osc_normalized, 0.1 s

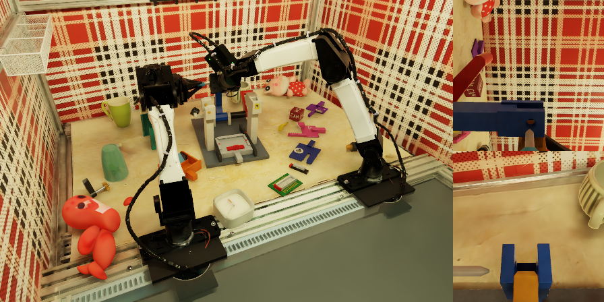R 482 -1 180, 85 -13 -51, -15 -99 0, 49. L 530 69 173, 10 -99 -1, -1 -1 100, 13. Camera -517 394 640, 75 -32 -58, -39 -92 0

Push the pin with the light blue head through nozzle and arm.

[0.015, -0.002, 0.000, 0.000, 0.000, 0.000, 0.85, 0.000, 0.000, 0.000, 0.000, 0.000, 0.000, 1.00]
